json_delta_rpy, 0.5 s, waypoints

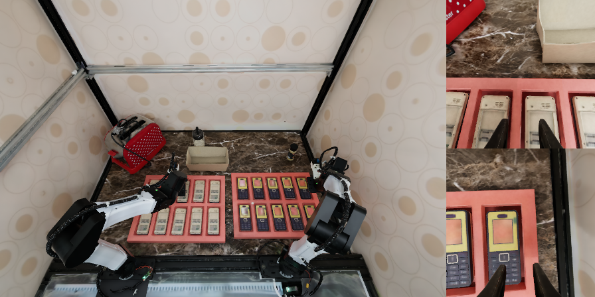R 315 -481 81, 43 -8 -90, -5 -100 7, 32. L 335 152 83, 74 5 -68, 1 -100 -6, 32. Camera -129 -55 885, 64 -1 -77, -1 -100 0

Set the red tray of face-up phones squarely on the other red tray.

{"right": {"position": {"x": -21.0, "y": -16.2, "z": -1.3}, "rotation": {"roll": 2.0, "pitch": 8.4, "yaw": 2.4}, "grip": 0.33}, "left": {"position": {"x": -67.5, "y": -180.5, "z": -3.1}, "rotation": {"roll": -2.1, "pitch": 20.9, "yaw": 0.4}, "grip": 0.33}}
